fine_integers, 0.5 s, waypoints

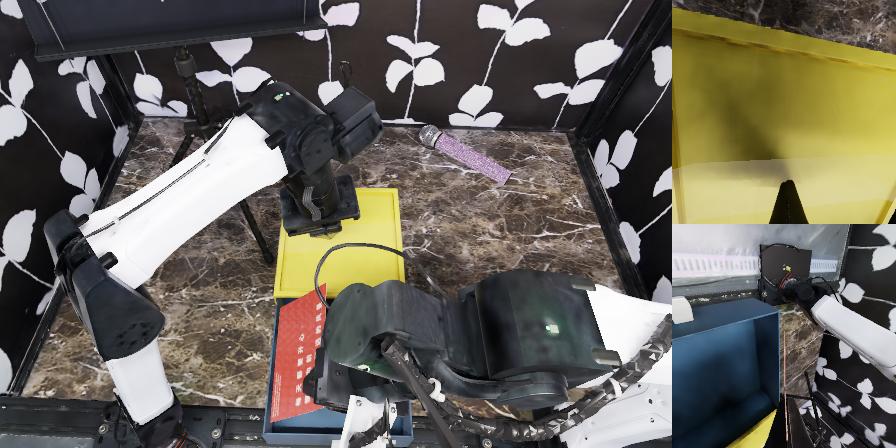R 6 49 302, 5 64 -77, -3 77 64, 1. L 247 47 237, 13 -14 -98, 17 -97 16, 0. Camera -123 23 777, 58 2 -82, 4 -100 1
563,4906,30181,-206,28998,10441,147,24706,4675,23722,29686,2710,1772,0

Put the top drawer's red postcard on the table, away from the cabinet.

5747,-4246,30579,3436,26478,13177,0,23654,5798,21142,30326,2753,1051,0
